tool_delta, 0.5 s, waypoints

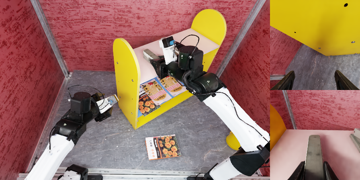R 98 432 525, -53 27 80, 83 0 55, 31. L -124 613 433, 41 47 79, 51 60 -62, 67. Camera 871, 1 77 64, 100 -2 0

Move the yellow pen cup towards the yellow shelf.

R503500494500501500525 L500500500500500500501
